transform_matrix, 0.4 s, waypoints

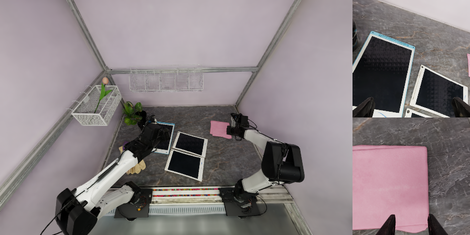R 407 -371 72, 57 -12 -81, -18 -98 2, 40. L 312 151 203, 75 -22 -62, 2 -94 34, 90. Camera -46 59 793, 63 0 -77, -1 -100 0
right matrix: 0.803 -0.180 0.568 0.407 -0.132 -0.983 -0.124 -0.371 0.581 0.025 -0.813 0.072; gripper: 0.040
left matrix: 0.659 0.016 0.752 0.312 0.269 -0.939 -0.216 0.151 0.702 0.345 -0.623 0.203; gripper: 0.090

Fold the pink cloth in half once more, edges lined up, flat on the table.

right matrix: 0.860 -0.200 0.470 0.409 -0.174 -0.980 -0.098 -0.379 0.480 0.003 -0.877 0.070
